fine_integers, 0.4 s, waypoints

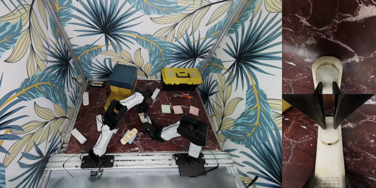R 263 -16 15, 76 24 -61, 32 -95 2, 43. L 346 12 37, 1 -4 -100, 33 -94 4, 14. Camera -113 76 901, 60 -6 -80, -3 -100 5
26348,-1616,1511,-26696,-4521,-13220,4340,34646,1197,3736,30598,5195,93,1433

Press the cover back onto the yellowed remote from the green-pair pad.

26307,-1329,1695,-26628,-4670,-13180,0,33576,2099,606,31206,5251,-659,1332
